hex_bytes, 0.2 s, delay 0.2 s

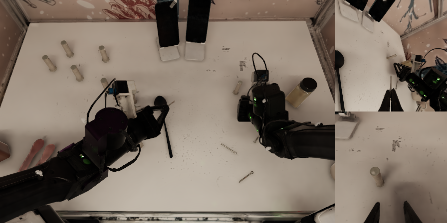R 247 653 367, 3 61 79, 100 -3 -1, 34. L -12 536 272, 65 31 69, 56 -81 -17, 2. Camera 700, -1 90 44, 100 1 0

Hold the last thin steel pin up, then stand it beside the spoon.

7C58A07CBA4787767AA04800800800800800800FFF
